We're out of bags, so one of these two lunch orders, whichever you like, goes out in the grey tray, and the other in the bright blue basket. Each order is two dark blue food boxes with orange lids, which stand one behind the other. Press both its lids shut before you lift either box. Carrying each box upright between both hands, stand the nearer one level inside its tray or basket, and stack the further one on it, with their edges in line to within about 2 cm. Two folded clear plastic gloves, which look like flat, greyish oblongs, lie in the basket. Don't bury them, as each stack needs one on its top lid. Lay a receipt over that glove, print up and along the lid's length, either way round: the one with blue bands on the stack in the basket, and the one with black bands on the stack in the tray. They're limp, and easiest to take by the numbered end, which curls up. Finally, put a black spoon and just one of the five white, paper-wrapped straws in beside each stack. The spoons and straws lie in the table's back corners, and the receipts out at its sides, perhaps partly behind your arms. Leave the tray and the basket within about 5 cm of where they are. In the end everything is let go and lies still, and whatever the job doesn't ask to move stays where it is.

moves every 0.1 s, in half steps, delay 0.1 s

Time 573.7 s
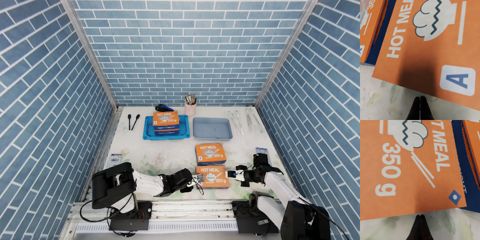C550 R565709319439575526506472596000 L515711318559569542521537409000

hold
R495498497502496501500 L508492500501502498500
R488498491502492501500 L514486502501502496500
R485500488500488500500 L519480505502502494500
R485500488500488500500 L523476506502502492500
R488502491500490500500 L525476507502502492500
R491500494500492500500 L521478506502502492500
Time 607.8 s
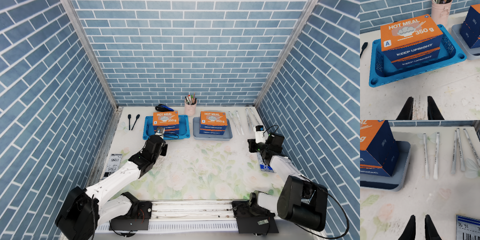C550 R603689365493561579600505505013 L469677358514554583598505480017

R545486462512564509500 L401524435482438491500
R546486458512564509505 L400524433482438491506
R547488454512564511505 L398526430481438493506
R546492452510564511500 L399524428481436493505
R544496451509564513500 L399520428481436493500
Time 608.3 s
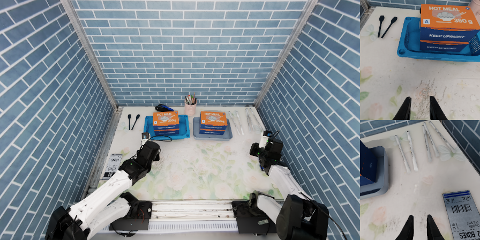C550 R609689356518561577594512469018 L453679345491562578598494516023

R536496464508550508500 L422512449486452498500
R537498460508550508500 L424502451490452497500
R538498456508554508500 L422496451493450496500
R538498448508560508505 L409498445495442495500
R541498447508562508505 L401500443495438497500
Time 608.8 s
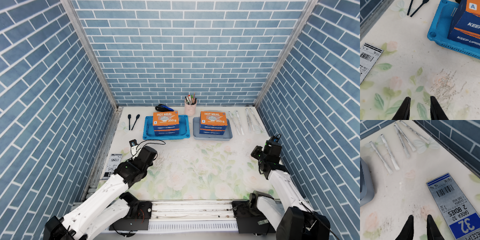C550 R613690350532564570583517447019 L443682336477570568591491540024

R544502443508564510500 L401508445497438497500
R544502441508566510500 L401512445496438499500
R544500441510566509500 L402518448498440499500
R544496443511566507500 L402526448498440501500
R546490444513566505500 L402534450497442503500
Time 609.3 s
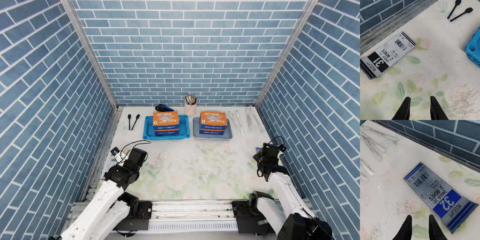C550 R618694338549570552556520420022 L424684327458572555566484573024

R546488444513566505500 L407536453499444504500
R545484448515566504505 L410538458501446502500
R544484451516566502505 L416534466504450501500
R544490451516568500500 L419532471506450500500
R542494451516568500500 L422530476506454500500
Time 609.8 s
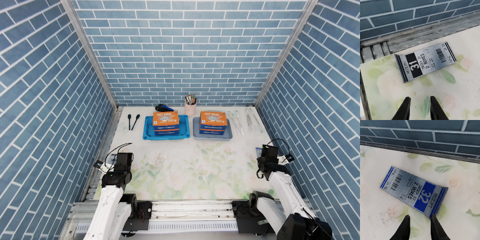C550 R622696330557573536529523407027 L408692318442573536535483592024

R537500460519564497500 L428530481506460500500
R532502471523556491500 L436528485504466501500
R530502481524548488500 L447524490502474501500
R526494488520536487500 L465512499501486502500
R522504493516528486500 L476516504501492504500
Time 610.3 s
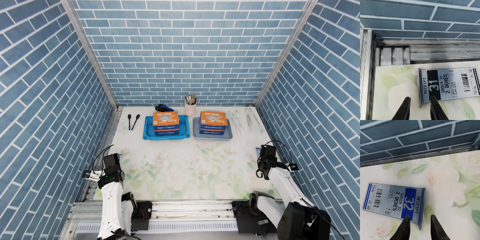C550 R626700323563575520499526404027 L395698313436574520507480598024

R521508499514522485500 L484522506501496504500
R518514503514518487500 L485528500499494504500
R517510505514514485500 L486524498499494504500
R517504506514512485500 L485518500501494504500
R517502506514512485500 L485516500501492504500
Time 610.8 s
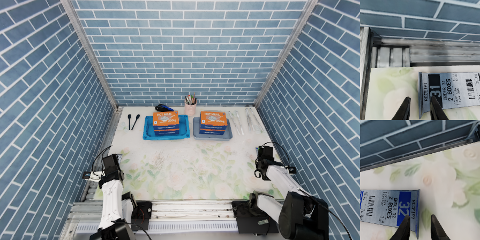C550 R627704323564575515491528404027 L393702314436574520505479598024

R517502506514512485500 L486518498499492504500
R517502505512512485500 L486518496499492504500
R516498502512510487500 L487514495499492504500
R516492502512510487500 L487506493501492504500
R515488500512508487500 L489502493499494504500
